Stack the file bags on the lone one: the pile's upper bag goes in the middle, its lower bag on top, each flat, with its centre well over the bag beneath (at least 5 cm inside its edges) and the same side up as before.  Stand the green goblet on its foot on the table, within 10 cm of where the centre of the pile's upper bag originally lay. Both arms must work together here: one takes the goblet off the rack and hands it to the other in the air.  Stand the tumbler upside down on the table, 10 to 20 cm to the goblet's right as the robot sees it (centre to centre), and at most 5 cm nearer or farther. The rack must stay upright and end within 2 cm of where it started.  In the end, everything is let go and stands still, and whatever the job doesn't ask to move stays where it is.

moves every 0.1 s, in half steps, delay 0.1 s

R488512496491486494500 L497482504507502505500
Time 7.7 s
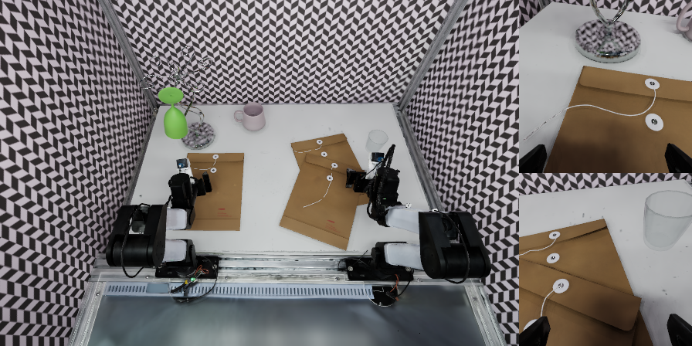C558 R589706382498545589600507499094 L435709382492545589599493512094

R475526490479470490500 L496464510514504511500
R466526496470452485493 L492432513527506519500
R461516506465440482493 L487410514536508524500
R459504515465434480491 L482396513542506527500
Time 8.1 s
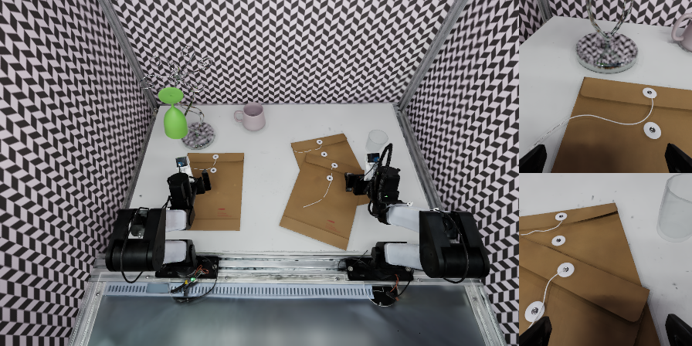C558 R587709382490553584599503510090 L435704383491538592599496511094

R456508511463430478494 L482394511544506528500
R457514501459428479492 L482394511544506528500
R460518497457428479494 L482394509544506530500
R465516494457428479492 L485398508542506529500
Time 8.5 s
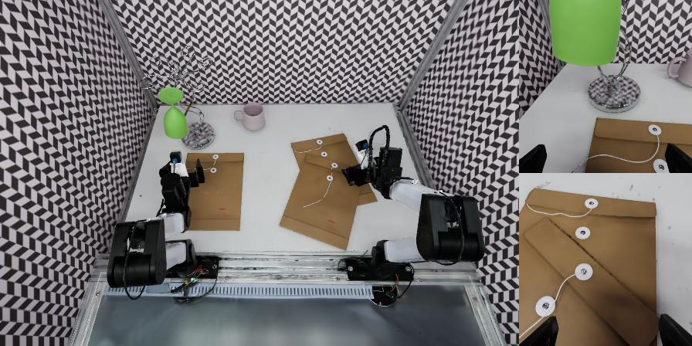C558 R583707387473567569592496540079 L431689385489516598599506510094

R465514488457430479495 L487398508542504527500
R474518484455432476492 L489412506535504522500
R481518483454432474494 L491426507529502519500
R473530489456432474500 L490452509518500511500
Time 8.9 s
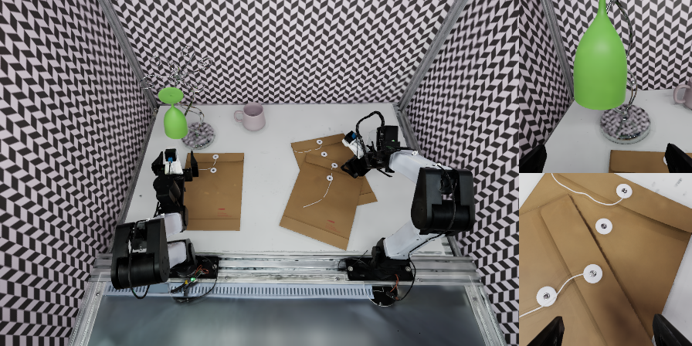C558 R580708392465581546575494566070 L428678386489499599598514512094

R462542496455432476500 L492470509509498506500
R465548492459440479500 L495480507506498503500
R473548489464450484500 L495482507506500503500
R482530489473466489500 L495482505
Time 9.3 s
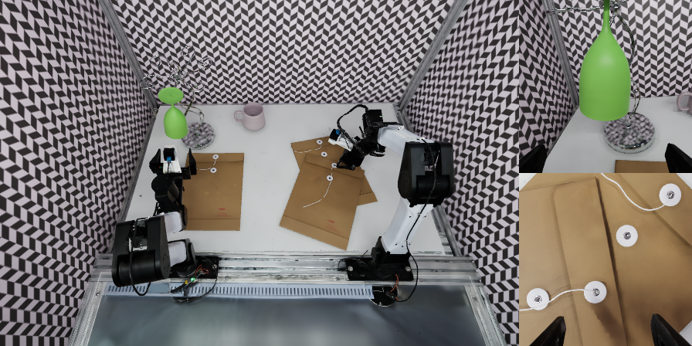C558 R575713398465591522550499586068 L427675386488495599598515512094

R485516495482480497500 L495482505
R487506492488488500500 L499482506
R490502488490492500500 L501482506
R493502483490494500500 L499484506
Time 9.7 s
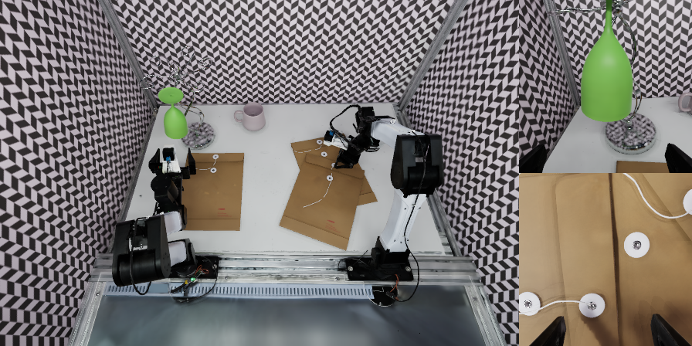C558 R574716399466593514542502591068 L426675386488494599598515513094

R492502485490496500500 L499490504
R492502485490496500500
R492502485490496500500
R494504487492496501500
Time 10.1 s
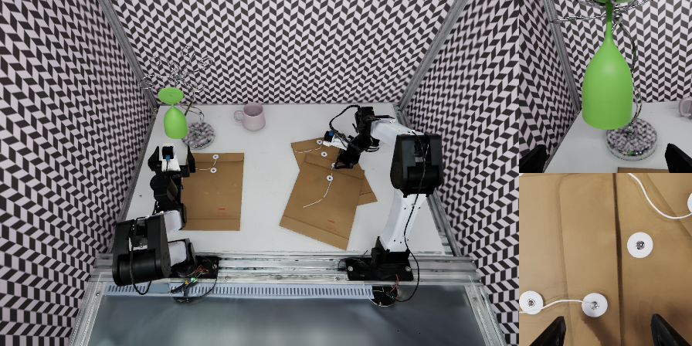C558 R574716399466593513541502591068 L426673387488492599598516513094

R498504489494498501500
R499502494
hold
hold
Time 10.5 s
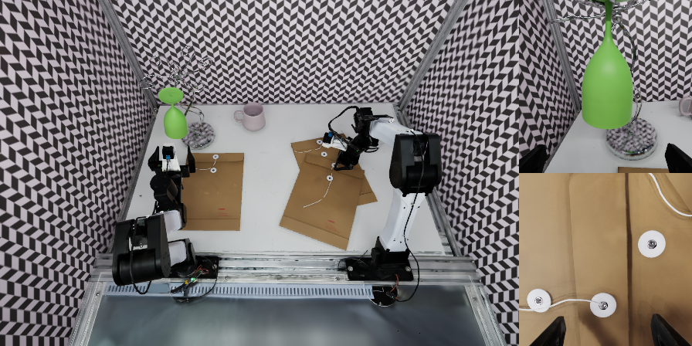C558 R573717397466593509540506592068 L426673387488492599598516513094

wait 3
R496510501504500501500
R494518501506502501500
R494524499
R495528493502500502500
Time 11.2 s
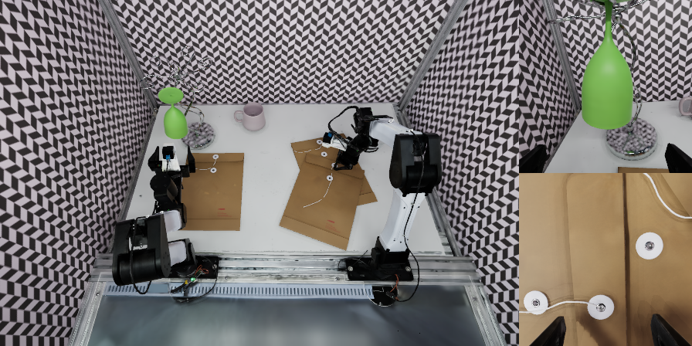C558 R573717397466593510540505592068 L426673387488492599598516513094

R496524497
R496524499
R497530495
R497532491
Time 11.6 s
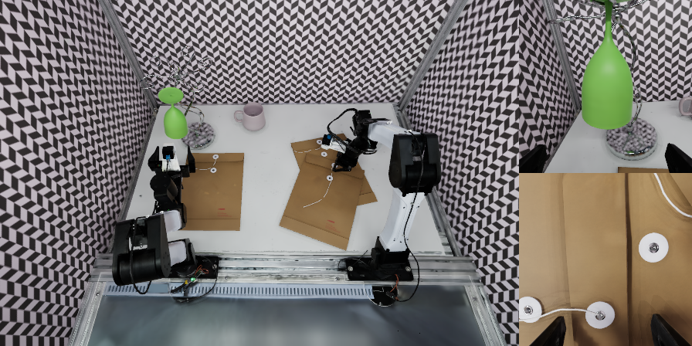C558 R573720398465593511539504592068 L426673387488492599598516513094

R498528486498502502500
R497524483496502501500
R496518485
R498518486
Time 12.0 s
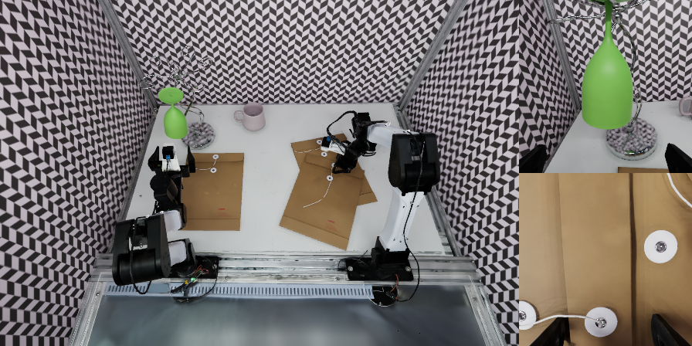C558 R573722397465593511539504592068 L426673387488492599598516513094

R498518486
R498518486
R498516486
R498516486
R498516486
R498516486
R498516486496500501460
R498516486496500501460
R502516486496500497460
R502516488496502497460
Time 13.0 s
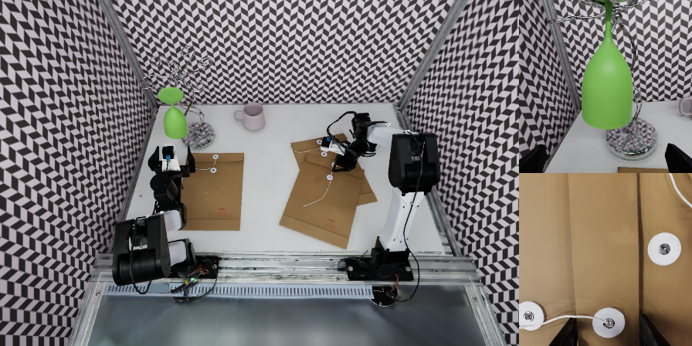C558 R572722397464593510539505592047 L426673387488492599598516513094

R502516488496502497460
R504516488494500497460
R503508480490500496490
R503500472487500496490
R503476470487500496490
R505452470487500496490
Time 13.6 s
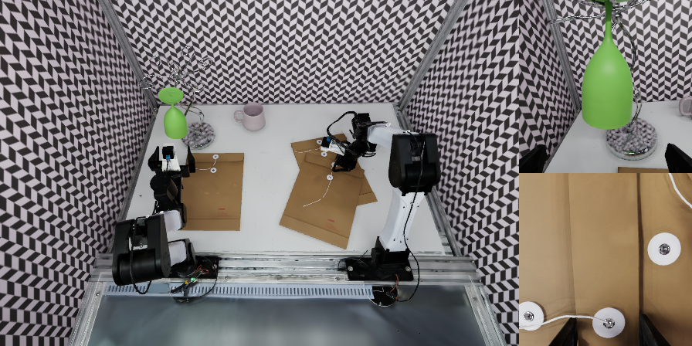C558 R572722396464593510539505592047 L426673387488492599598516513094

R505438485492500497490
R503426505504502499490
R502436512509502497490
R502446511511502498490
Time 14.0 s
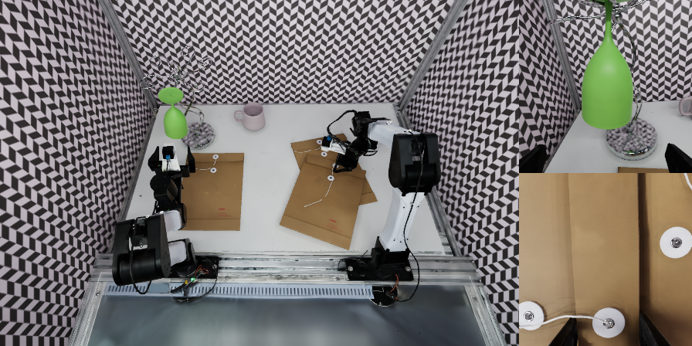C558 R572719394464593505539510591047 L426673387488492599598516513094

R503456509509500497490
R503460507507500497490
R503460507506500499490
R503460509508502499490
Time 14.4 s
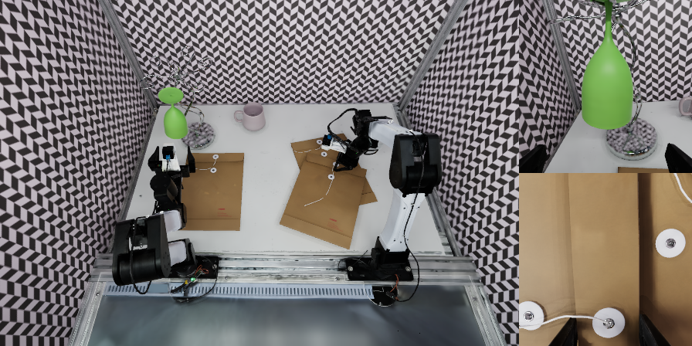C558 R572717394464593505539510591047 L426673387488492599598516513094

R503464509508500499490
R501476506506500499490
R501490504
hold
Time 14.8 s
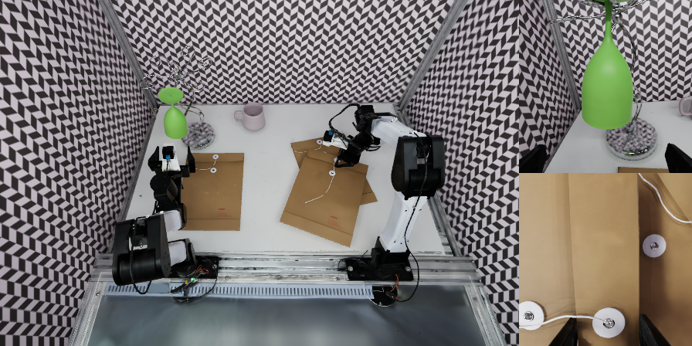C558 R572712396465593509539506592047 L426673387488492599598516513094

R500506498
R500506500
R500506500
R500506500
R500506500
R500506500
R500506500
R500506500
R500504500
R500504500
R500504500
R500504500
R500504500
R500504500
R500504500
R485504508500510498490
R469502515503518496490
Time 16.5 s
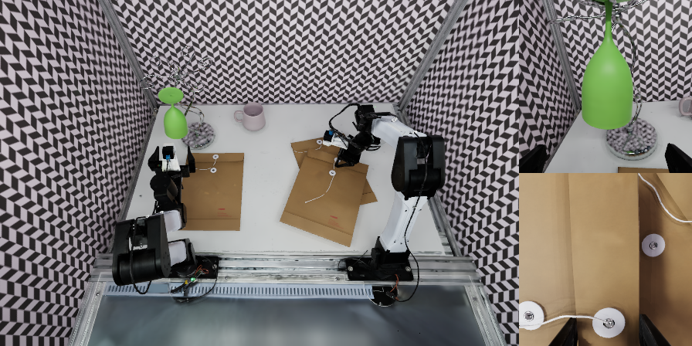C558 R572712396465593509540506592047 L426673387488492599598516513094

R421498513502526498490
R383496507502530500490
R358492500500532502490
R354488500500534502490
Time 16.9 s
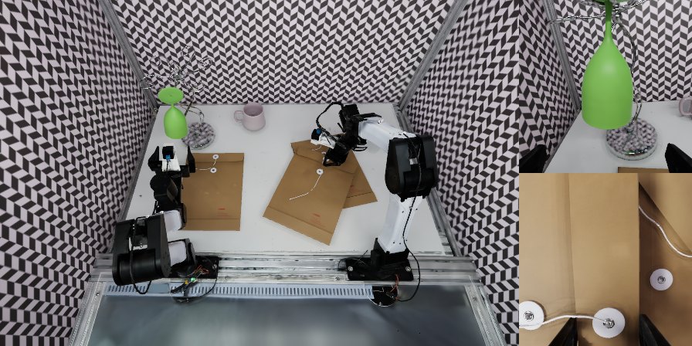C558 R558712396467594512546504589047 L426673387488492599598516513094

R358488502500536502490
R360486511502538502490
R362490511502538500490
R365494506498538498490
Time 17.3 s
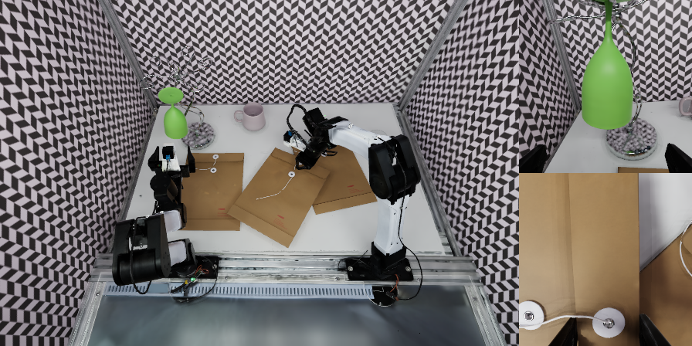C558 R533712393469594513554506584047 L426673387488492599598516513094

R365496506498536498490
R366498504499536496490
R368498502501536496490
R370500500501534496490
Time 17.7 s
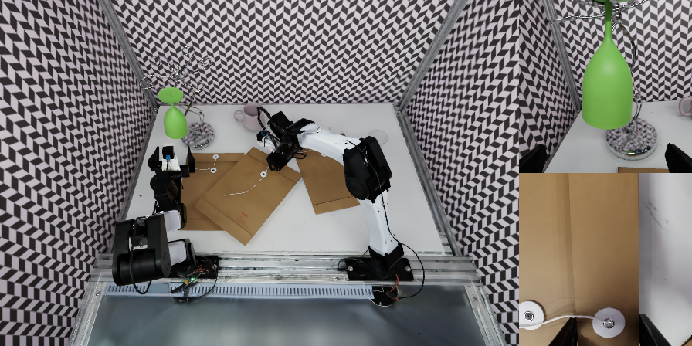C558 R508712393472595516564506577047 L426673387488492599598516513094

R376502503502532498490
R381506506502528500490
R413514514505518505490
R440518518507510509490
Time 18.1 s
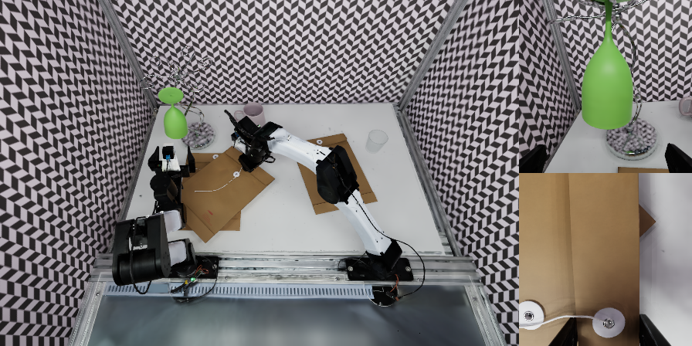C558 R484714393472594521571506570047 L426673387488492599598516513094

R479524515505506505490
R488518520507504505490
R495514517505504505490
R504518511502504500490
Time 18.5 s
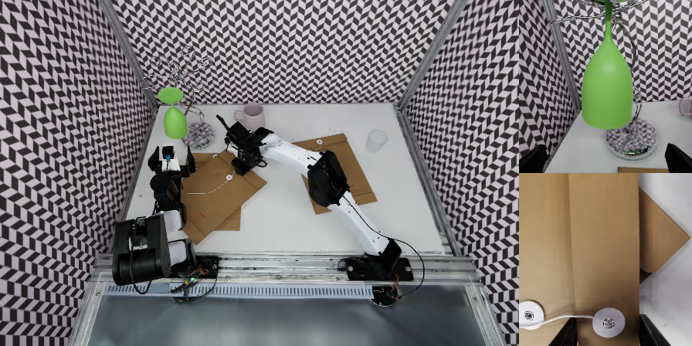C558 R479718392471594520571507570047 L426673387488492599598516513094

R504512511
R502504514
R502504514
R502504514
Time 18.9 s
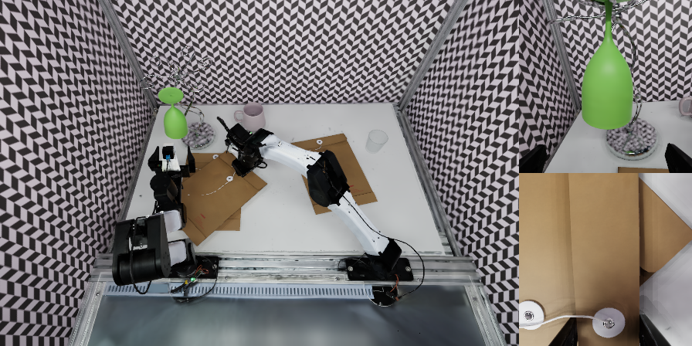C558 R480719391472594520571506570047 L426673387488492599598516513094

R502504514
R502504514
R502502512
R502502512
R501500508
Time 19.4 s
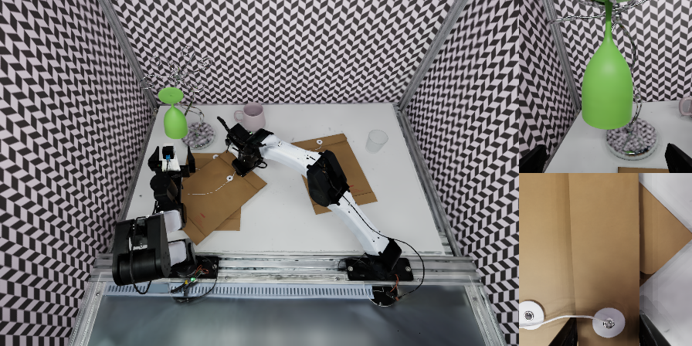C558 R480720392472594521572506569047 L426673387488492599598516513094

hold
hold
hold
hold
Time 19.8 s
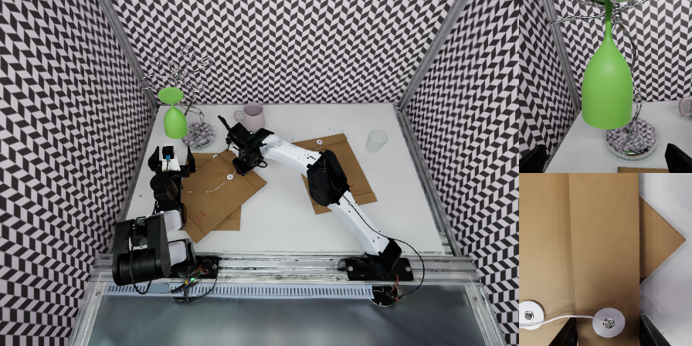C558 R480720393472593522573506568047 L426673387488492599598516513094

R500500498500498500514
R501502496500498500510
R505502493498498498514
R510502489497498495500
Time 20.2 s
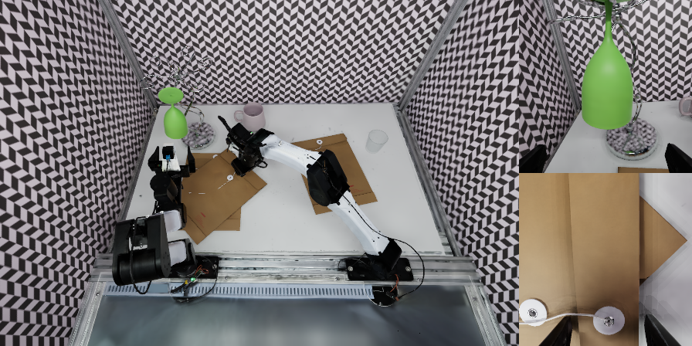C558 R480721393472593522573506568058 L426673387488492599598516513094

R508484489497496495500
R508472487497492493500
R517446497501484496500
R520424512506474499500
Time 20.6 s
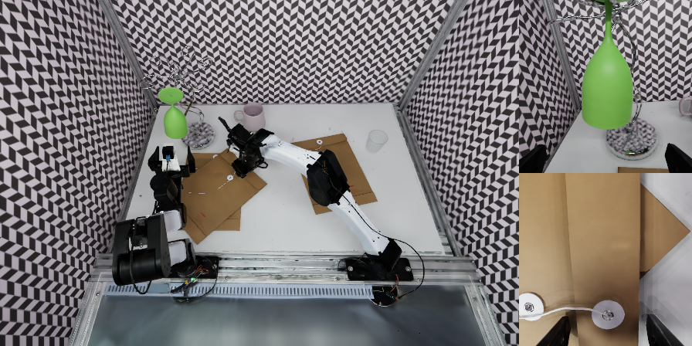C558 R481720392473594520572505569061 L426673387488492599598516513094

R552428539517458497500
R581426571527446496500
R610428583529438495500
R617424587532436493500
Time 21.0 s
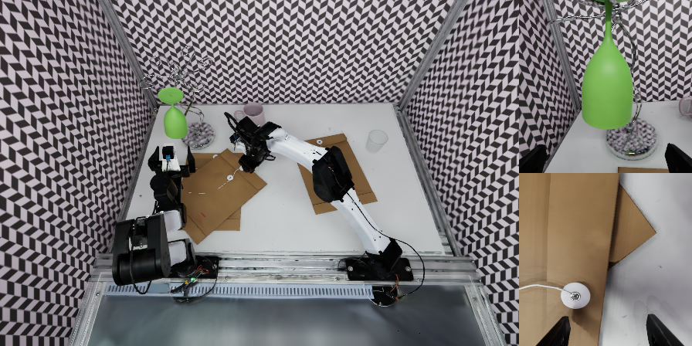C558 R490718398475595520560499580061 L426673387488492599598516513094

R614430580532432493500
R608440567530428491500
R608454557524430490493
R609462549520430489493
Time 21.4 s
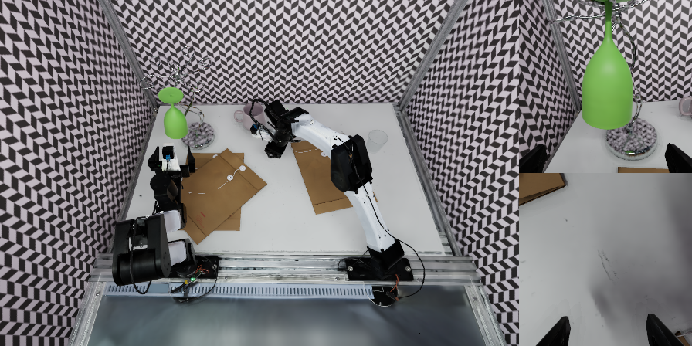C558 R512714412475594523537487592060 L426673387488492599598516513094

R613468552518434489481
R615470552518436489484
R611476551516438489477
R609484553514438490485
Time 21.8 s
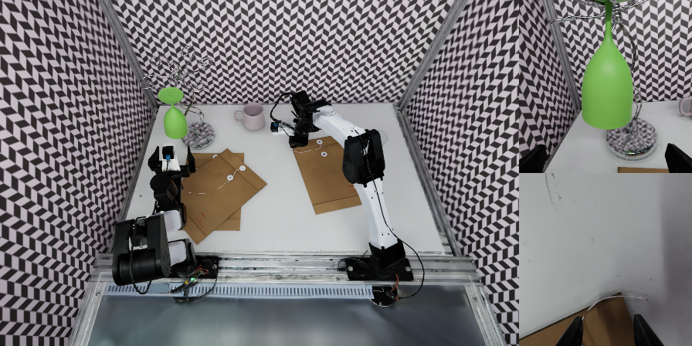C558 R531715422476594523514480597040 L426673387488492599598516513094

R604494558514440490478
R604514554510444489485
R580526542508456489489
R555524534507468493500
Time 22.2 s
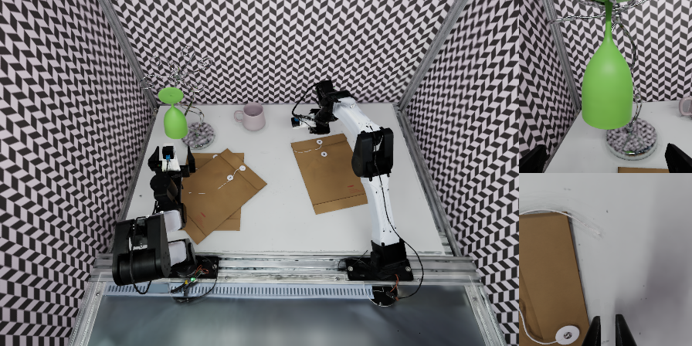C558 R553714436476593528488468594010 L426673387488492599598516513094

R520514512503480496500
R496504497498488500500
R488496490497492504500
R486494489497494504500
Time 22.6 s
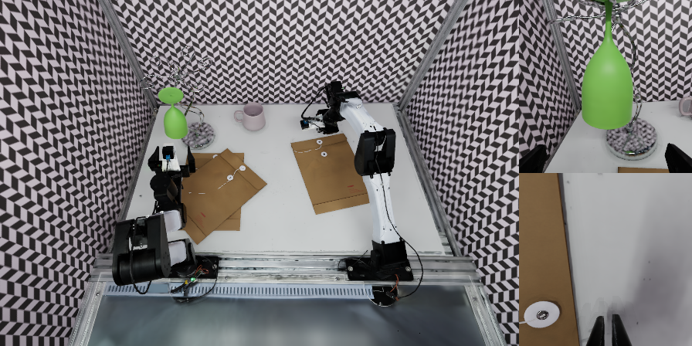C558 R561719440477593528481467593006 L426673387488492599598516513094

R488494490497494504500
R486494487495494503500
R488494488495494503500
R486494487495494503500
R488494490
R489494492
R493496495
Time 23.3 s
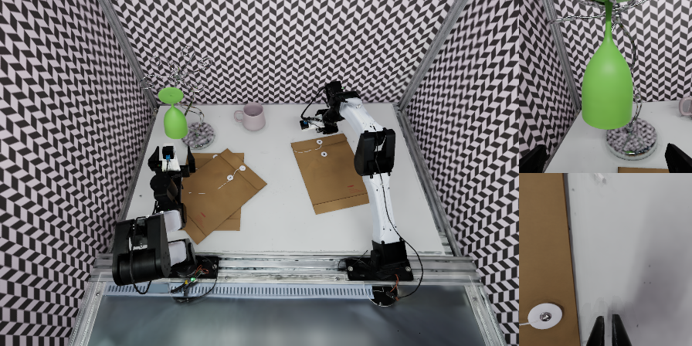C558 R559718439476593527479468592006 L426673387488492599598516513094

R498496500
hold
hold
R502506498
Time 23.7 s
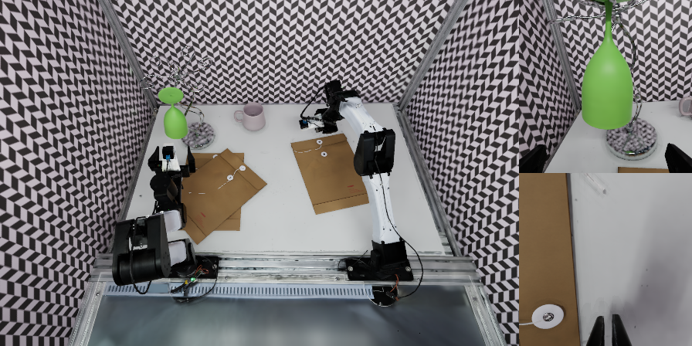C558 R558717439475593527479468592006 L426673387488492599598516513094

R502506498
R502506498
R502506498
R502506498
R502506498
R502506498
R502506498
R502506498
R502506498
R502504498
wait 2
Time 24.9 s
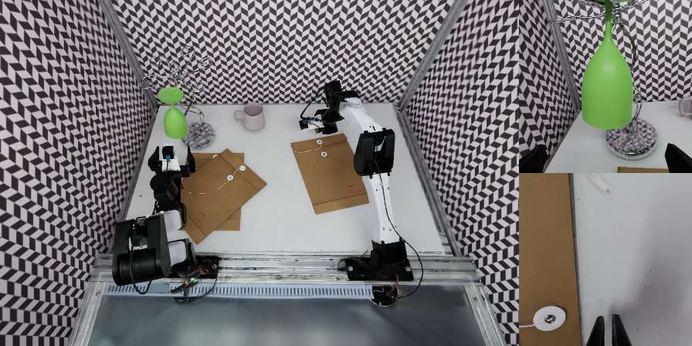C558 R559718439475593526479469592006 L426673387488492599598516513094

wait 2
R497504508504504501500
R494508513508508501500
R492516511508508501500
R488512510510506502500
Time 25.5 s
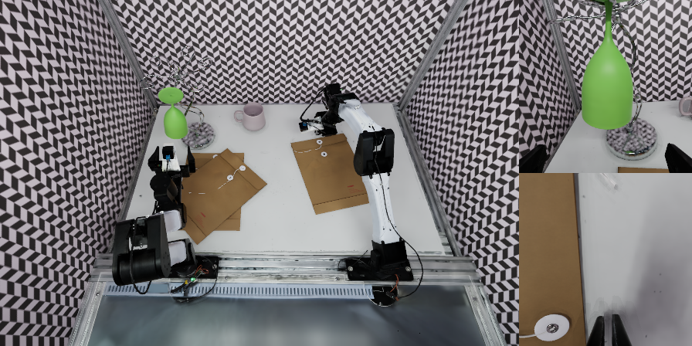C558 R559722438475594524480470593006 L426673387488492599598516513094

R487498514512502500500
R488506510510500500500
R489504504508500499500
R492504497508500499500
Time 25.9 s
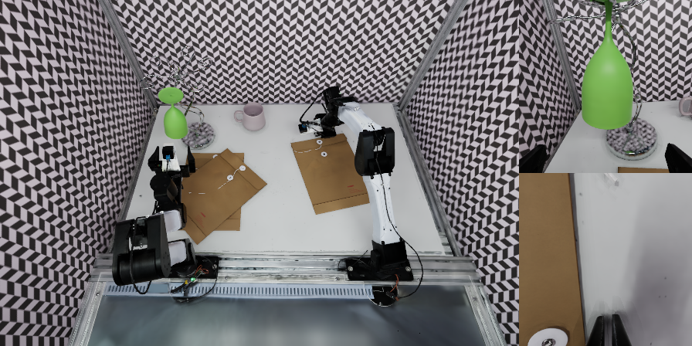C558 R558723438475593527481467593006 L426673387488492599598516513094

R496504473506500499500
R502504452
R506504428
R510506415494500497500
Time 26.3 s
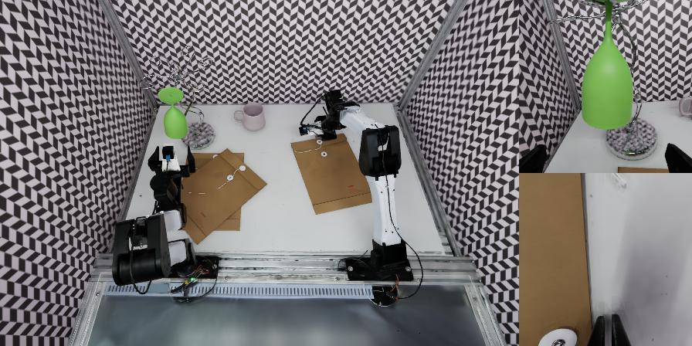C558 R559723435474591533481462590006 L426673387488492599598516513094

R512510405485500495500
R513512401476500496500
R508494414466498496511
R505474422458496495511
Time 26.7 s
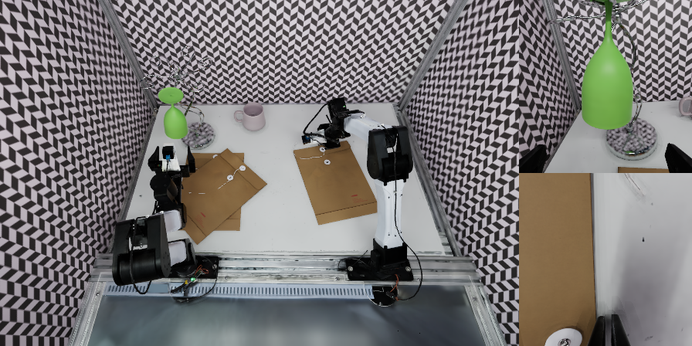C558 R560723425474591531480464591007 L426673387488492599598516513094

R508466418444496497532
R511462421435496499526
R514472429437496500533
R516484430439498500520
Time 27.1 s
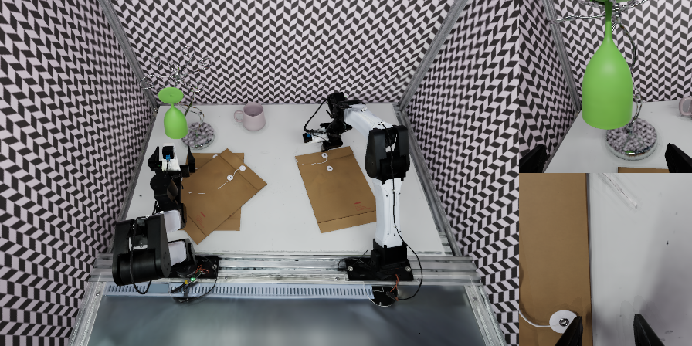C558 R561719419475596513479481596041 L426673387488492599598516513094

R521492449456500499517
R517492472472502497507
R511486482484502499500
R504484487492502501500
